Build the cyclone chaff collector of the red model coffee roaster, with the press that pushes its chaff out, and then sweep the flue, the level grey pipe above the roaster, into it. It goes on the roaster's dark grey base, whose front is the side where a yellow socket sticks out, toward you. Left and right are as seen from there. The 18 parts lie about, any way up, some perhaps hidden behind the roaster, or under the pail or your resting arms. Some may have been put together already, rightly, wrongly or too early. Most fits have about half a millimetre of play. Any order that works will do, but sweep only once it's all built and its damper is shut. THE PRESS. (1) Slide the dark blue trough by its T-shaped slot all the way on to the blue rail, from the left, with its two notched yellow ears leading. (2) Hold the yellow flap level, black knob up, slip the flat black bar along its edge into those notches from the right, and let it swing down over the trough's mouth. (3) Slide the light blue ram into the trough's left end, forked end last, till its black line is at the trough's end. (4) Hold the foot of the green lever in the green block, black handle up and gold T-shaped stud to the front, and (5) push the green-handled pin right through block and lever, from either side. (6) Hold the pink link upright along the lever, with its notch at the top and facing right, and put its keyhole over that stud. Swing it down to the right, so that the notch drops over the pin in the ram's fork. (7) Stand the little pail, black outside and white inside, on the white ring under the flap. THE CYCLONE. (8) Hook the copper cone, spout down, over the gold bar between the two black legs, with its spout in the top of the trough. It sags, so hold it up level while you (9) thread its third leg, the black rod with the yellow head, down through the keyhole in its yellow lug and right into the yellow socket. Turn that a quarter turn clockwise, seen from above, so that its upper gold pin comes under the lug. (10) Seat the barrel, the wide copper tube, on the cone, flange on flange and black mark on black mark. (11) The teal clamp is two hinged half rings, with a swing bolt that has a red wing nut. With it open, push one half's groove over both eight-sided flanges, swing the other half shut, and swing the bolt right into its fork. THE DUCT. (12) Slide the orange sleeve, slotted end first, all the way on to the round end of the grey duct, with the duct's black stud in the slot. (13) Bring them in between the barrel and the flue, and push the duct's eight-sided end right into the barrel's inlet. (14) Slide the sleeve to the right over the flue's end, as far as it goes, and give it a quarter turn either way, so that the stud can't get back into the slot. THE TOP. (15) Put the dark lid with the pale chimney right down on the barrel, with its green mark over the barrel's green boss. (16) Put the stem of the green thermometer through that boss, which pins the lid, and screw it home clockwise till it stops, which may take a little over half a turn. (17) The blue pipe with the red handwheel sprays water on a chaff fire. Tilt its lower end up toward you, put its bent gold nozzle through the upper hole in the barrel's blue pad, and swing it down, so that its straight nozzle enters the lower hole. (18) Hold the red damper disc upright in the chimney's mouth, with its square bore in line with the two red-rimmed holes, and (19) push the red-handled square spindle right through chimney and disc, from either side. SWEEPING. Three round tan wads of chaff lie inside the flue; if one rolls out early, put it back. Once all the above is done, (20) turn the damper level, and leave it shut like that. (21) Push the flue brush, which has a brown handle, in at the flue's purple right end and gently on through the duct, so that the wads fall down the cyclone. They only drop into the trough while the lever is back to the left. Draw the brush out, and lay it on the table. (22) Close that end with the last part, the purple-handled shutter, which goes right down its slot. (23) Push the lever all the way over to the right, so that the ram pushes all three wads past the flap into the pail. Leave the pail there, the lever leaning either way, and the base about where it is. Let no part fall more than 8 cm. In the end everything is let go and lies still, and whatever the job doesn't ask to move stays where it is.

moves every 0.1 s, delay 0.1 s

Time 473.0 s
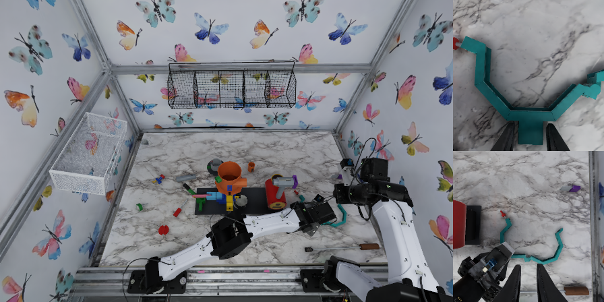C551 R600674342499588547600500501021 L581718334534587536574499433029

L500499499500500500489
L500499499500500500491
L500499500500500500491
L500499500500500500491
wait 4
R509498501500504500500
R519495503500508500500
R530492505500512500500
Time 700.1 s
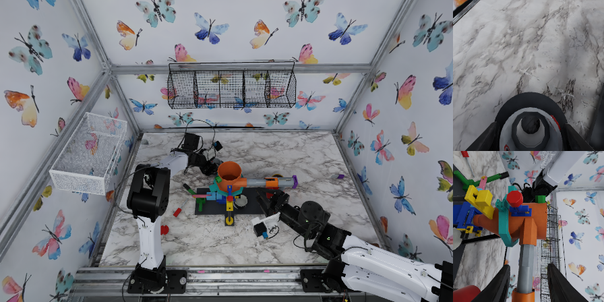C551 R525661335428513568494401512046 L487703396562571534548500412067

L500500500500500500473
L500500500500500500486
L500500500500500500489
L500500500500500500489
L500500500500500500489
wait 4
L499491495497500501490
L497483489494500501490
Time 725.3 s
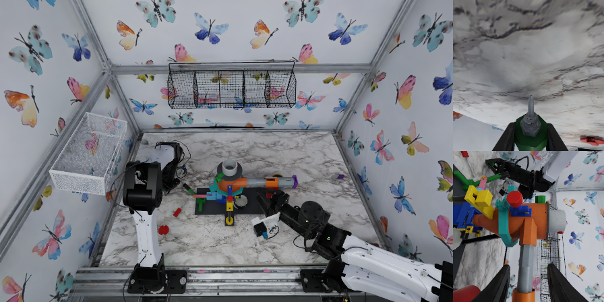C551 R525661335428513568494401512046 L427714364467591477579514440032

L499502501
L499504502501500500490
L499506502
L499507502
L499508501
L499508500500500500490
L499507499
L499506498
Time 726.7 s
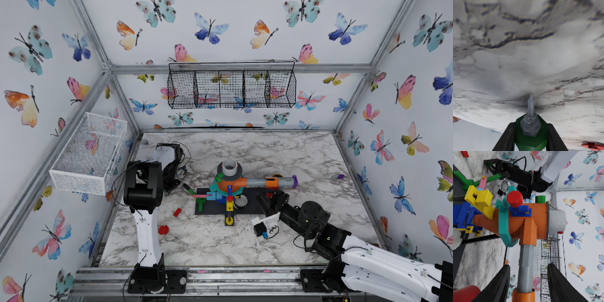C551 R525661335428513568494401512046 L427716364467591477579514440032

hold
L499500499500500500514
L500500500500500500514
L500500500500500500510
hold
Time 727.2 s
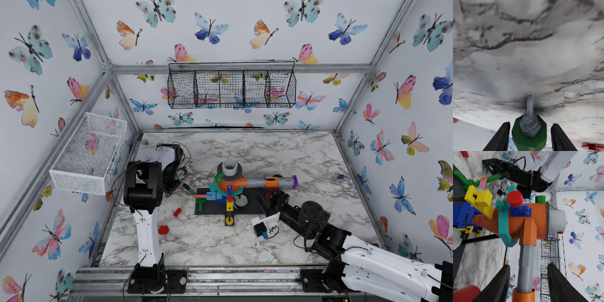C551 R525661335428513568494401512046 L427717364467591477579514440045

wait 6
L503488496497500500500
L507476491494500500500
L510473500497499498500
L515476510502499497500
L521483517508499491500
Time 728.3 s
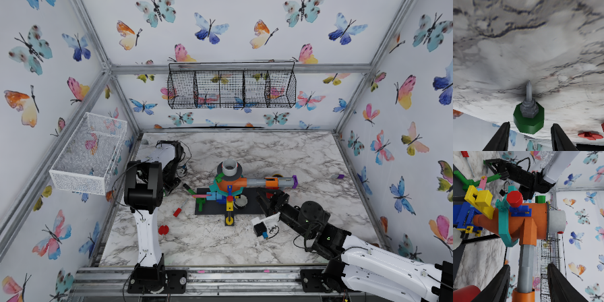C551 R525661335428513568494401512046 L428712364467591476579512440045

L526488519513500485500
L525490521516501481500
L523486526521503478500
L519482528524505477500
L516481529525506476500
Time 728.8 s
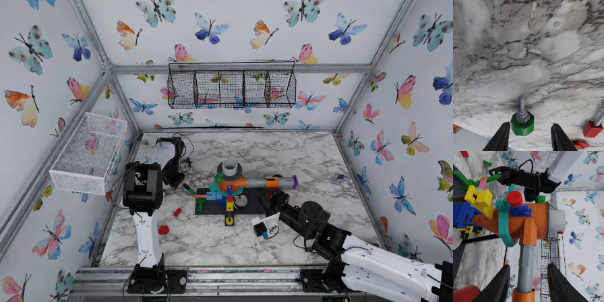C551 R525661335428513568494401512046 L436711370482598487580507441045

L513483529526505477500
L513485528526506477500
L514486526524506480500
L513484525522506483500
L513483525524505483500
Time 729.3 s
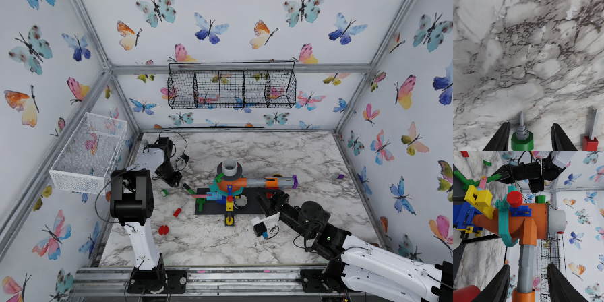C551 R525661335428513568494401512046 L438710374506599508580500439045

L513483522526505481500
L512482518527505479500
L511479520529505479500
L512474520531507479500
L513471519532508480500
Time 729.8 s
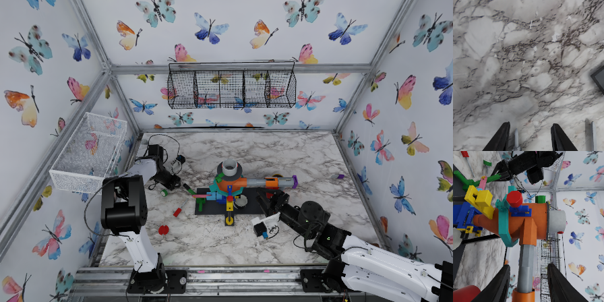C551 R525661335428513568494401512046 L440712374526593527579495438045

L513467515533509481500
L513464512535510482500
L512464507535510484500
L511463504534510485500
L511463499533511486500
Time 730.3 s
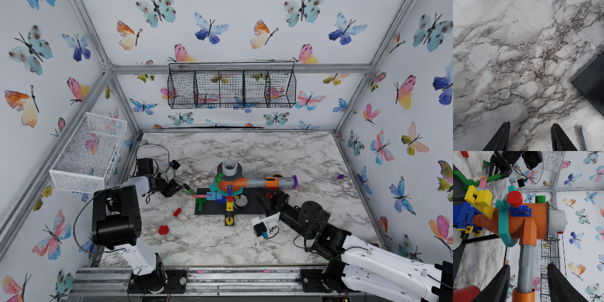C551 R525661335428513568494401512046 L443711372546575547575495434045

L512464494532512487500
L506468484530510488500
L500472477528509489500
L498473486523507493500
L492475487521505495500
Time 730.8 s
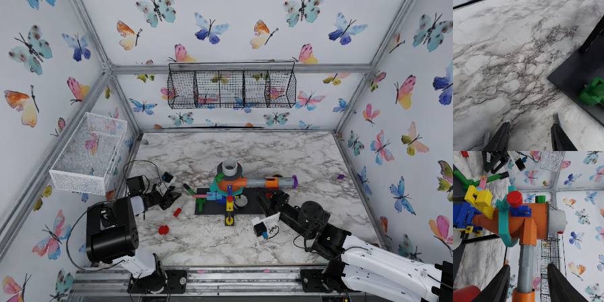C551 R525661335428513568494401512046 L444709362559555559572497431045

L486479485520502496500
L481484479518500496500
L476491484515497497500
L475493492512496499500
L481493498511498500500
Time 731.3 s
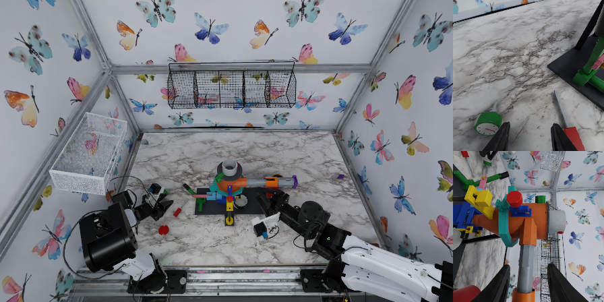C551 R525661335428513568494401512046 L434708354556545570578500437045

L485497504508499500500
L488499509507500499500
L486499511507499500500
L485495514508499500500
L485491515509499501500
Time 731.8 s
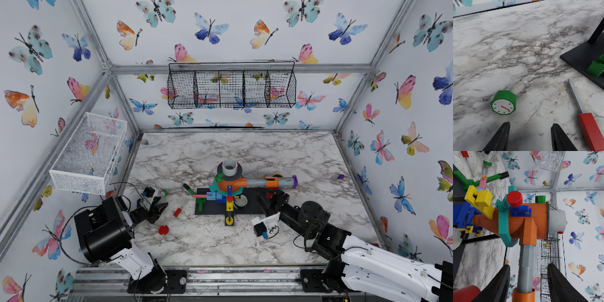C551 R525661335428513568494401512046 L429713353554545571581497441045

L486489515509499501500
L488489513508499501500
L488490513508499501500
L490489512508500501500
L491491511506500500500
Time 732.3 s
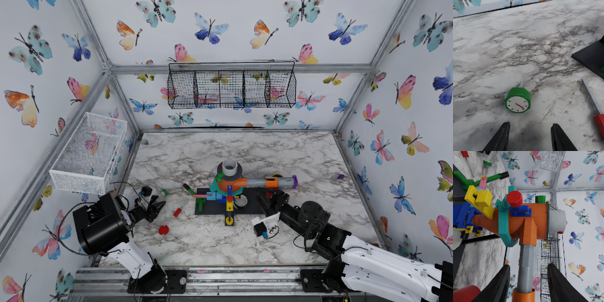C551 R525661335428513568494401512046 L426715356552544574583498444045

L492492511505500499500
L493491510505500500500
L495490508506501500500
L495489507507501501500
L495489507507501501500
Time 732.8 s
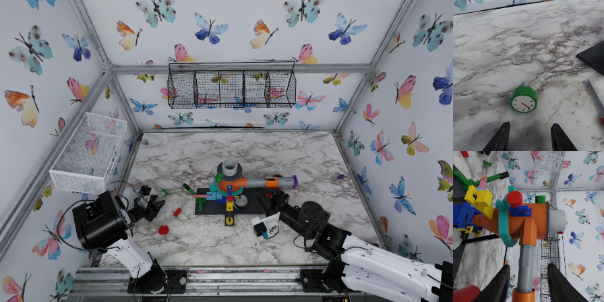C551 R525661335428513568494401512046 L425715357551544574583496445045

L495489507507501501500
L496489507506501501500
L497490506506501501500
L499492504504501500500
L500494502
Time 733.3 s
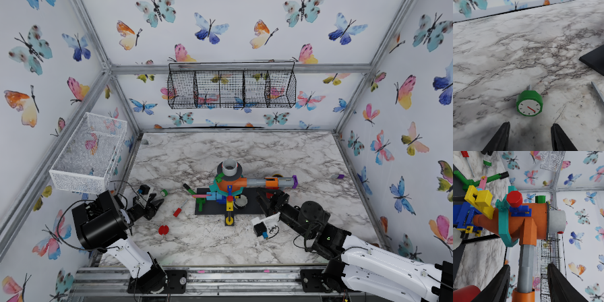C551 R525661335428513568494401512046 L424714358551541576583499445045

L500497501
hold
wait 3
L500499503502501501500
L500498506504501502500
L500497507505501503500
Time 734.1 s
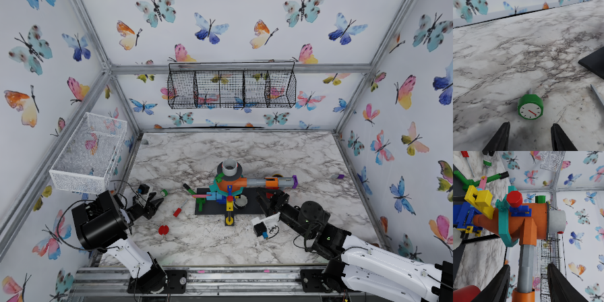C551 R525661335428513568494401512046 L423712359551539577583501444045

L503500507503501502500
L504503506502501500500
L506506505
L507507505
L508507504500501499500
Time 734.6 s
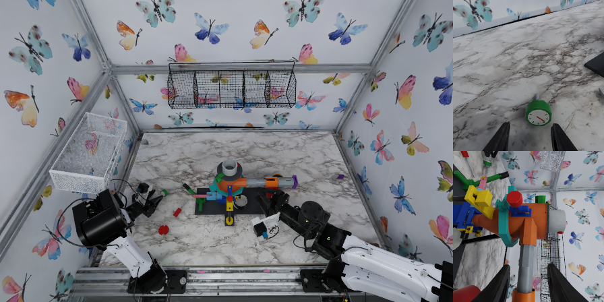C551 R525661335428513568494401512046 L423712362550537578583504444045

L508508504
L507509503499500498500
L508510502
L508509502
L508509502
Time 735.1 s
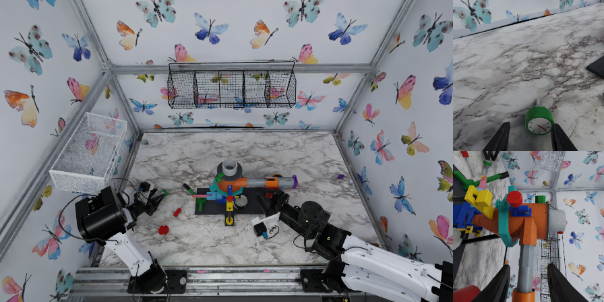C551 R525661335428513568494401512046 L424713364552535578583504444045

L508509501497500499500
L507511501496499499500
L508512502496499500500
L508512503496499500500
L507512503497498500500
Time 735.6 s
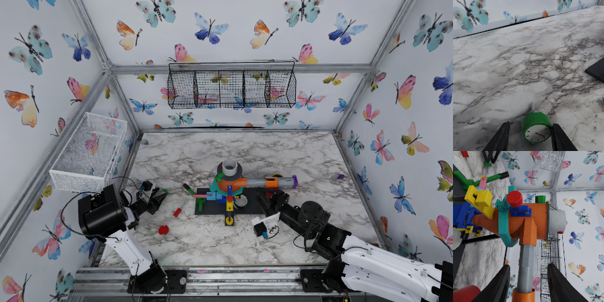C551 R525661335428513568494401512046 L426713365553534578582502443045

L505511503497498500500
L505512502496498500500
L504510501496499500500
L504510500497499501500
L502509500497499501500
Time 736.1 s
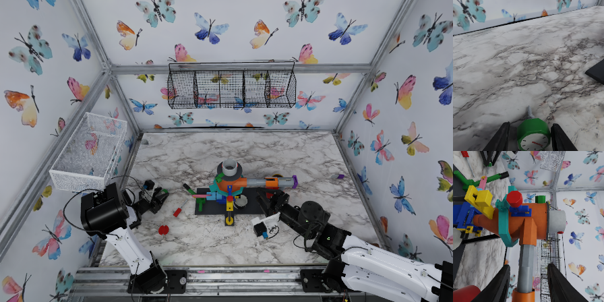C551 R525661335428513568494401512046 L428714366554534577582501443045

L502509500497498501500
L502508500497498501500
L502508499498499501500
L501507499
L501505498
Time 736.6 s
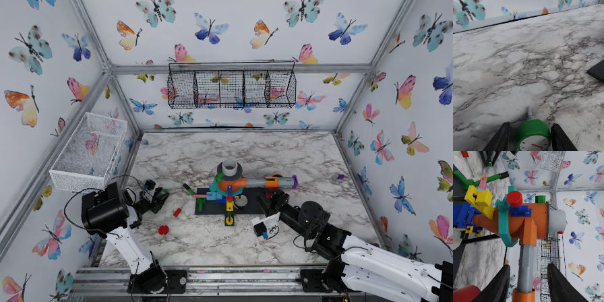C551 R525661335428513568494401512046 L428716367553536577582500443045

L501503498
L501501498
hold
hold
hold
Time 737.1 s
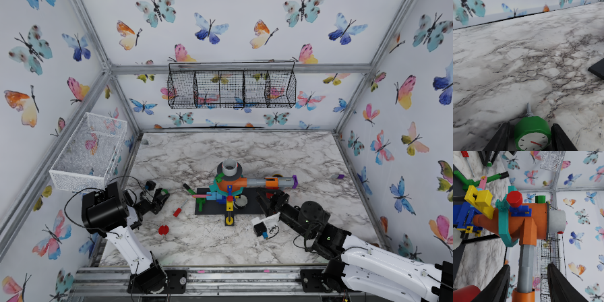C551 R525661335428513568494401512046 L428717366552536577583500444045

L501500500500500500476
L500500500500500500476
L500500500500500500487
L500500500500500500489
L500500500500500500489
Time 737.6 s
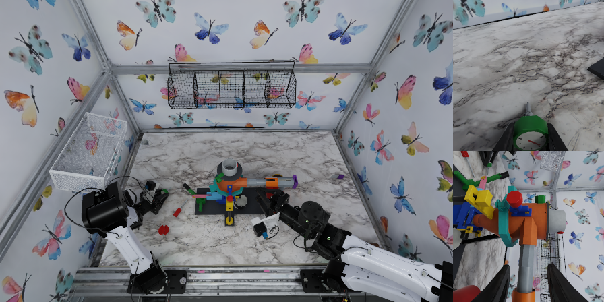C551 R525661335428513568494401512046 L428717366552537577583500444032

L500500500500500500489
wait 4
L502494496496500498490
L505489492492500496490
L505481492493500495490
L505474495496501496490
L510479486493501490490
L515484476489501483490
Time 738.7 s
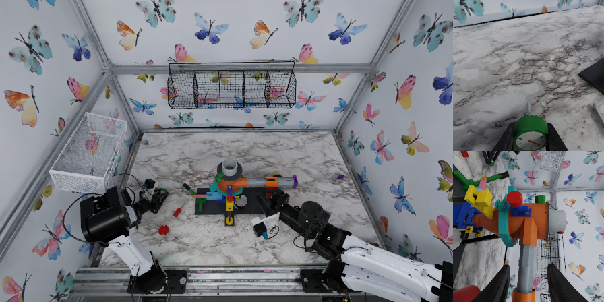C551 R525661335428513568494401512046 L430711364554539575583494444032

L520487468486501477490
L524489462483500473490
L524488462482499472490
L524485463482499471490
L524483466483499471490
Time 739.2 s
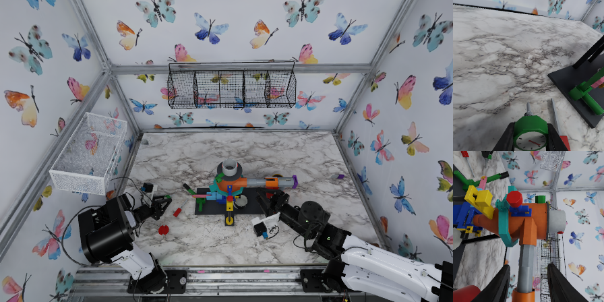C551 R525661335428513568494401512046 L437708353562538569579467448032

L523483467483499471490
L524481469484499472490
L523478471484499472490
L523475475486499473490
L522473478486499474490
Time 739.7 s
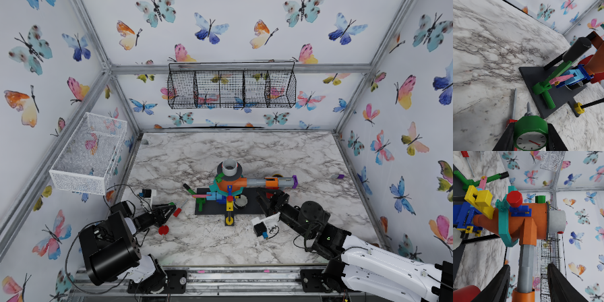C551 R525661335428513568494401512046 L444703343570532564566438458032

L522471481488500476490
L521469485490500477490
L520467488491500478490
L521466490491501478490
L518466493492500480490
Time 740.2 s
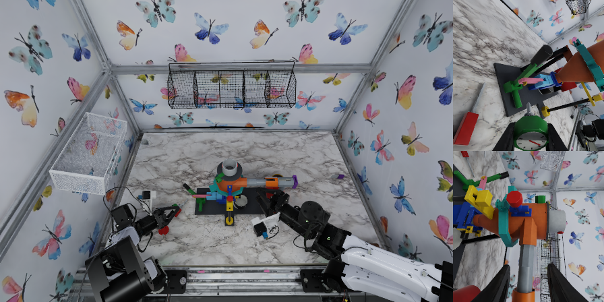C551 R525661335428513568494401512046 L451694337574523563551420468032

L516468495493500482490
L514470496492500483490
L513470498492500484490
L512471498492499484490
L512472498492499484490
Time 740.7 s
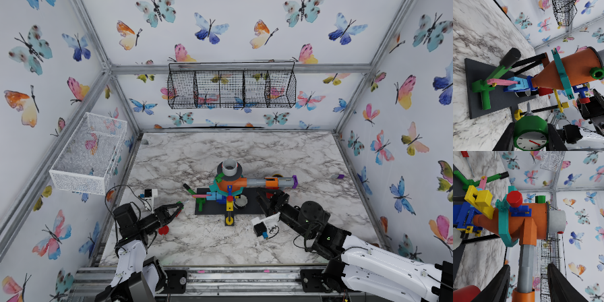C551 R525661335428513568494401512046 L457685336577514562536410475032

L511472499491497483490
L511471502489496483490
L511469504487494481490
L510468506485493479490
L510468508483492477490
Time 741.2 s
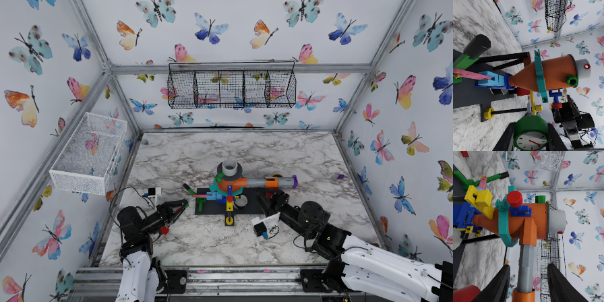C551 R525661335428513568494401512046 L464676334579506561517402488032

L510468509482491475490
L512464508482493475490
L514458508483494475490
L513455506487496478490
L512454504491497480490
